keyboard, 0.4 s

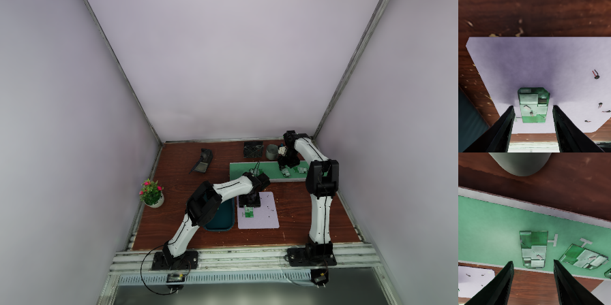R 311 829 561, 0 100 1, 97 0 23, 55. L 76 874 347, 0 100 -5, 100 0 1, 55. Camera 898, -3 77 64, 100 3 0

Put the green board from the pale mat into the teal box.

L> f1
